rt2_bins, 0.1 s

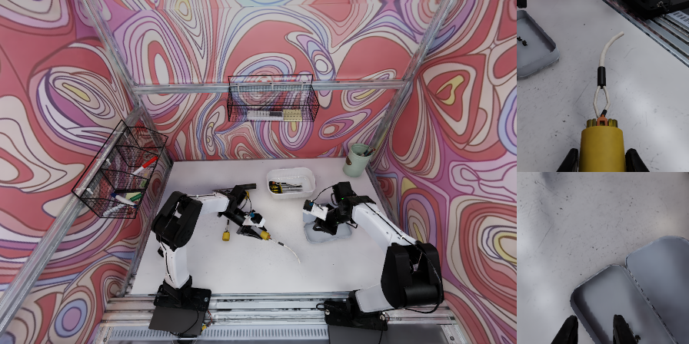R 284 -186 108, 14 44 -89, 95 -32 -1, 26. L 243 34 77, -31 -82 -48, -92 38 -5, 31. Camera -134 -10 897, 65 8 -75, 9 -100 -3

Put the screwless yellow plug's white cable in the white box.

0 120 148 129 132 124 127 186 128 128 128 128 128 128 255
